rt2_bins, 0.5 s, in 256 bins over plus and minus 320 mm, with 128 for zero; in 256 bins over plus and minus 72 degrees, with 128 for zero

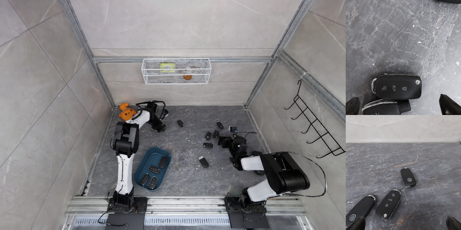R 377 -282 99, 93 -1 -36, -1 -100 1, 91. L 491 167 48, 27 -30 -91, -75 -66 0, 90. Camera -118 71 887, 65 0 -76, 0 -100 0

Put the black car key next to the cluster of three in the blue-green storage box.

0 128 128 128 128 128 128 0 128 128 128 128 128 128 3
